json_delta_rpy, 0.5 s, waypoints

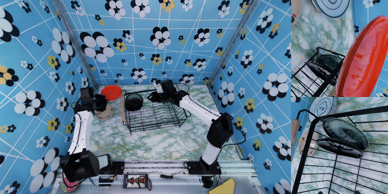R 392 26 232, 43 66 -62, 34 -75 -57, 30. L 355 324 254, 73 -19 -66, 64 -17 75, 5. Camera -134 56 882, 64 1 -77, 0 -100 -1

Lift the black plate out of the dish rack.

{"right": {"position": {"x": 17.1, "y": 15.4, "z": -46.1}, "rotation": {"roll": -27.6, "pitch": -29.0, "yaw": 34.8}, "grip": 0.32}, "left": {"position": {"x": -10.1, "y": 61.6, "z": -106.6}, "rotation": {"roll": -1.1, "pitch": -0.8, "yaw": 16.8}, "grip": 0.00}}
